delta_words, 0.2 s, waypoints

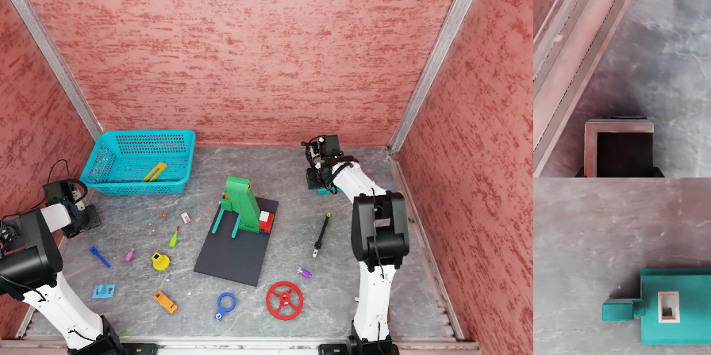R 174 798 636, -9 86 49, 98 0 18, 40. L -571 859 508, -23 87 45, 89 0 45, 33. Camera 882, 1 78 63, 100 -1 0

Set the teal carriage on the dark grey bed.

R left 7 down 20 away 11 tipaway 0 close 1 L tipaway 0 close 5
